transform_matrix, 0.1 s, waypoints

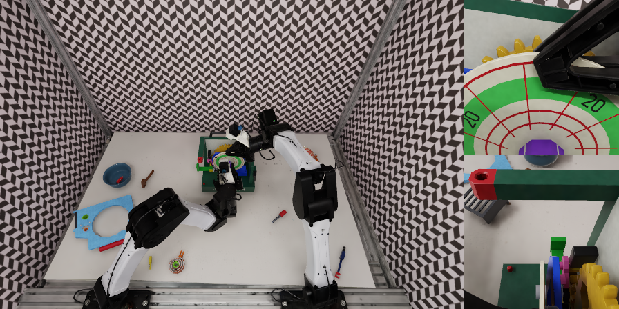R 458 -41 195, 3 88 -47, 100 -2 3, 2. L 438 -38 135, 100 1 1, 1 -99 15, 25. Camera -109 -52 870, 64 0 -77, 0 -100 0
right matrix: -0.014 0.999 0.031 0.458 0.467 -0.021 0.884 -0.041 0.884 0.027 -0.467 0.195; gripper: 0.002
left matrix: -0.009 0.010 1.000 0.438 0.153 -0.988 0.011 -0.038 0.988 0.153 0.007 0.135; gripper: 0.025

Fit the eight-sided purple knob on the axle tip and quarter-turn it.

right matrix: -0.016 0.999 0.031 0.458 0.472 -0.020 0.882 -0.041 0.882 0.029 -0.471 0.196; gripper: 0.000
left matrix: 0.009 -0.034 0.999 0.440 -0.050 -0.998 -0.033 -0.046 0.999 -0.050 -0.011 0.127; gripper: 0.000
